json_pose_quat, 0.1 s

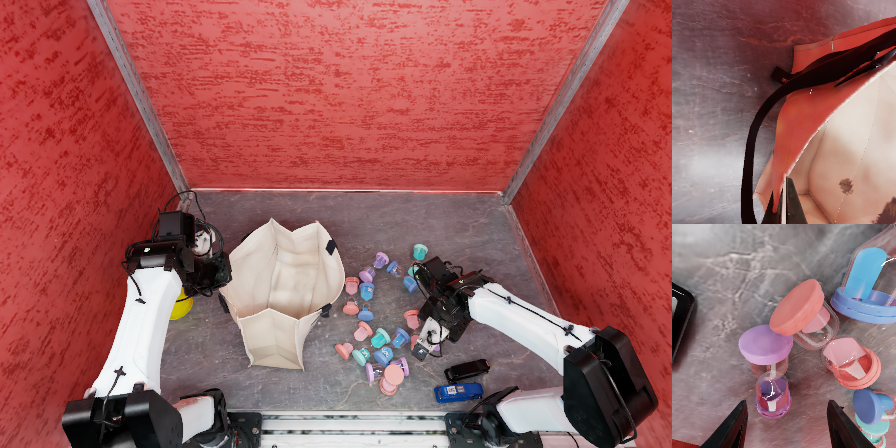R 224 -214 74, 16 -8 -98, 64 77 4, 56. L 277 294 206, 40 -24 -88, 20 -92 34, 2. Camera -120 58 888, 63 -2 -77, 0 -100 2
{"right": {"position": [0.224, -0.214, 0.074], "rotation": [0.091, 0.341, 0.936, -0.010], "gripper": 0.056}, "left": {"position": [0.277, 0.294, 0.206], "rotation": [0.151, 0.962, 0.132, 0.188], "gripper": 0.002}}

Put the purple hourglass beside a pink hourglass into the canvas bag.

{"right": {"position": [0.214, -0.221, 0.071], "rotation": [0.076, 0.335, 0.939, -0.031]}, "left": {"position": [0.278, 0.294, 0.206], "rotation": [0.152, 0.961, 0.134, 0.190], "gripper": 0.000}}
